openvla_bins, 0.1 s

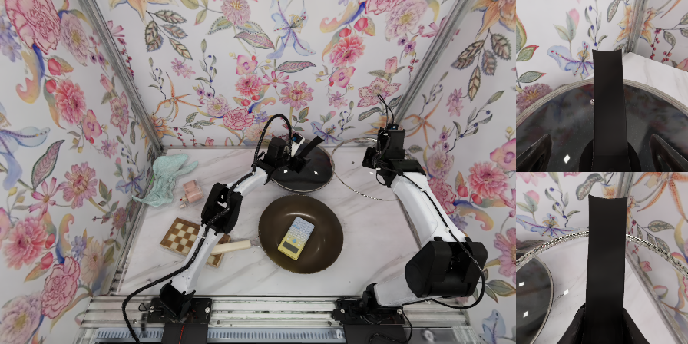R 421 -52 820, 35 -19 92, 92 27 -30, 33. L 184 -78 1020, 74 -26 62, 63 60 -50, 94. Camera 885, -1 -63 -77

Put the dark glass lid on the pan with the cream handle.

128 128 128 128 128 128 0 128 128 128 128 128 126 146
